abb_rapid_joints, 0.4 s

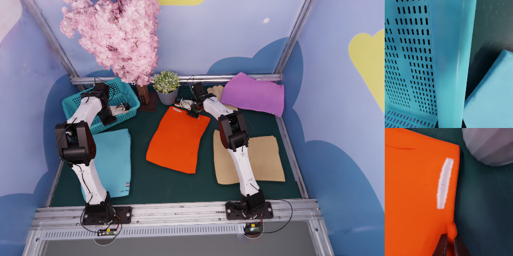R joints 21 140 116 -33 -14 -51, 538 -54 25, 37 40 -84, 92 -30 26, 10. L joints 3 116 96 -56 -7 64, 441 349 88, 22 14 -97, -84 -48 -26, 13. Camera -189 -40 984, 54 -3 -84, -4 -100 1
T_ROB_R: MoveAbsJ [21.2,140.0,115.9,-33.4,-14.0,-51.3], vmax, fine, tool0;
T_ROB_R: g_MoveTo 10.1;
T_ROB_L: MoveAbsJ [3.2,116.1,95.5,-55.7,-7.2,63.6], vmax, fine, tool0;
T_ROB_L: g_MoveTo 12.5;

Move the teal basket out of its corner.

T_ROB_R: MoveAbsJ [22.2,137.9,117.5,-38.1,-15.1,-53.1], vmax, fine, tool0;
T_ROB_R: g_MoveTo 0.0;
T_ROB_L: MoveAbsJ [3.4,116.1,98.1,-58.6,-6.7,63.7], vmax, fine, tool0;
T_ROB_L: g_MoveTo 0.0;
